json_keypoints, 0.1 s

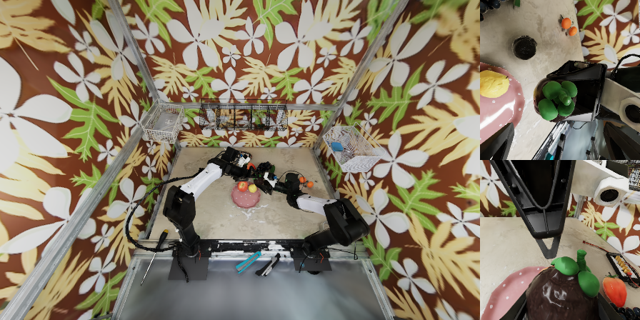R 316 -49 171, 39 91 -15, 92 -37 16, 57. L 313 -5 209, -3 -81 -58, -28 -55 78, 90. Camera -114 60 885, 63 0 -77, 0 -100 0
{"right": {"points": [268.7, -158.0, 188.9, 280.7, -34.9, 165.2, 351.0, -63.3, 177.5]}, "left": {"points": [315.7, 92.3, 278.6, 297.2, -35.6, 251.9, 328.1, 25.2, 165.6]}}

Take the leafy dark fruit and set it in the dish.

{"right": {"points": [268.7, -158.0, 188.9, 298.9, -42.2, 168.4, 332.7, -55.9, 174.3]}, "left": {"points": [317.9, 64.3, 251.0, 301.9, -63.9, 223.8, 330.5, -1.9, 137.6]}}
